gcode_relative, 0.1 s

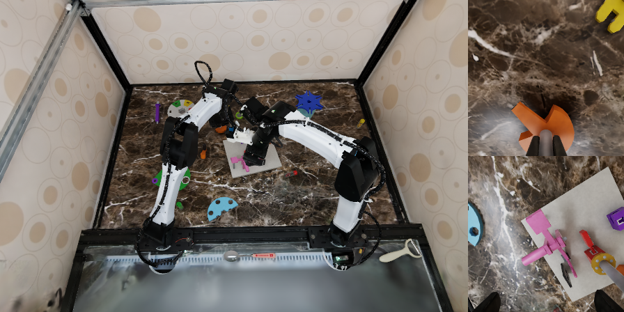R 271 -11 151, 5 26 -97, 95 -30 -3, 85. L 480 111 38, 23 7 -97, 28 -96 -1, 11. Camera -150 43 923, 47 1 -88, -2 -100 -2

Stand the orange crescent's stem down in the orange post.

T1 G91 G1 X1.5 Y-1.4 Z4.2 A2.3 B1.3 C-3.3 S85.5
T2 G91 G1 X2.6 Y-5.4 Z7.4 A-3.1 B-1.5 C0.5 S0.0
